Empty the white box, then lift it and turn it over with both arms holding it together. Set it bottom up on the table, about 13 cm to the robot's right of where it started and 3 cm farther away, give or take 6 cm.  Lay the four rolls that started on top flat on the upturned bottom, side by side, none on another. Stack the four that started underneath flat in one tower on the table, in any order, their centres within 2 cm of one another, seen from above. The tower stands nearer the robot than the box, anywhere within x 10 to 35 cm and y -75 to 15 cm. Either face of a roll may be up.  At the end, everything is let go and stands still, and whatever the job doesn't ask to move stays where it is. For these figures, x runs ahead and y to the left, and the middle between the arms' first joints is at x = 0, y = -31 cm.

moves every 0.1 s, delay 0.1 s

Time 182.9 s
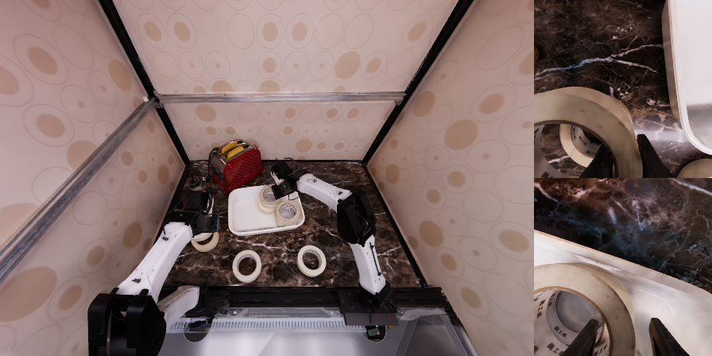C550 R515681377482590539589499545044 L443673330498593537600502500024

R496505506 L505536493496505498490
R499501503 L505521499499504498490
R499500502 L505513501500504498490
R499500502 L504511498498503498490
R499500502 L504512495497503499490
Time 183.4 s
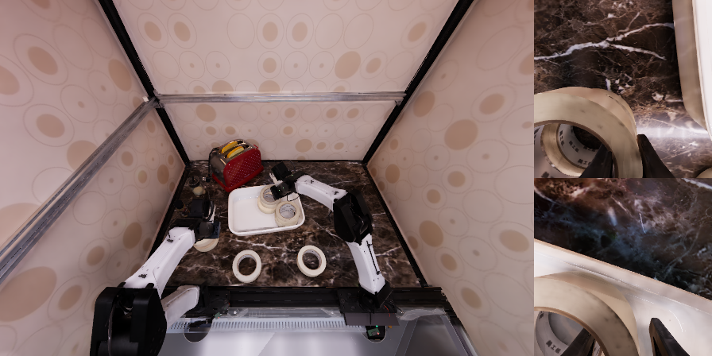C550 R514685378481590539589499545044 L443682328499594535600502498024

R500500502501500500464 L504513493496503499490
R500500501501500500464 L504513492496503499490
R501501500500500500482 L504511493496503499490
R501501500500500500485 L503506495497502499490
R501501500500500500485 L502502499
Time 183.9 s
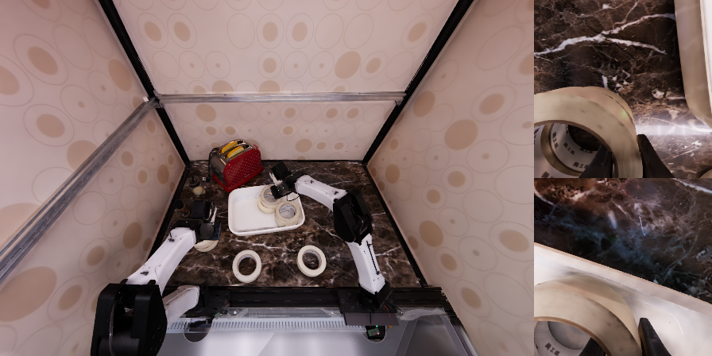C550 R513685379481590540589499545025 L443685326500595532600502496024

R500501500500500500485
L500501499500500500522
L500500499500500500522
R501476500 L500500499500500500517
R501451500
